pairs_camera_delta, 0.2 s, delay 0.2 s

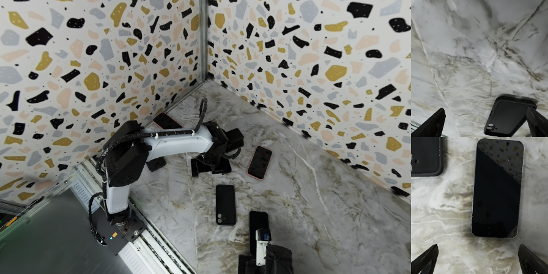R 163 386 604, -1 13 99, 100 4 0, 92. L 17 142 737, -3 61 79, 99 -11 12, 92. Camera 769, 0 -51 -86

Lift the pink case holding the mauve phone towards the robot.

R: position x=-30 y=-19 z=-14 rotation rx=+3.8 ry=-2.5 rz=-5.2 grip=+1 | L: position x=-38 y=-60 z=+25 rotation rx=+8.5 ry=-3.1 rz=-5.7 grip=+1
